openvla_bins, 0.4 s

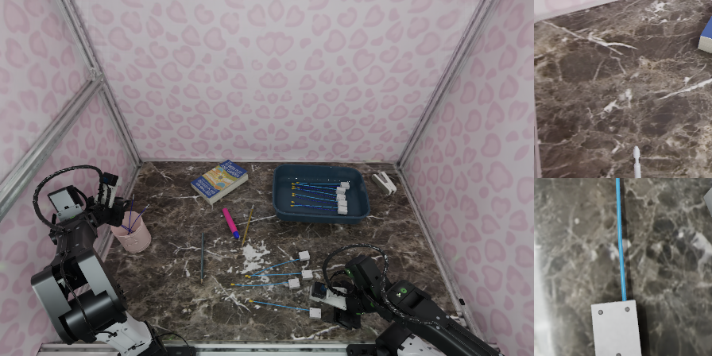R 168 362 783, -55 46 70, 20 -74 65, 55. L -447 74 878, 17 -26 95, 96 28 -9, 22. Camera 890, 3 -66 -75

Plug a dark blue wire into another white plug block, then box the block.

121 145 148 124 124 115 155 128 134 141 120 131 123 65
